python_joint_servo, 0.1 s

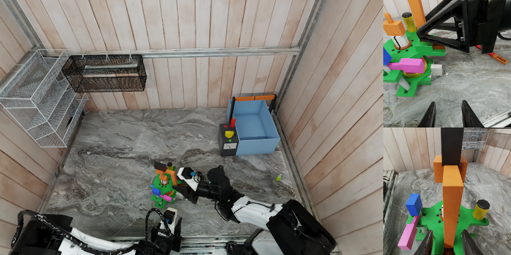R joints 37 74 20 39 -30 -9, 226 -27 152, 36 90 -25, 93 -37 0, 38. L joints -98 94 47 -22 -63 -67, 103 -19 114, 86 -30 -42, -33 -94 0, 32. Camera -115 -96 903, 63 1 -78, -2 -100 -3
right.servo_j([0.653, 1.290, 0.341, 0.673, -0.527, -0.157])
right.gripper.move(0.038)
left.servo_j([-1.714, 1.640, 0.828, -0.388, -1.103, -1.162])
left.gripper.move(0.032)

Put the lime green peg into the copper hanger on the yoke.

right.servo_j([0.604, 1.205, 0.309, 0.605, -0.567, -0.174])
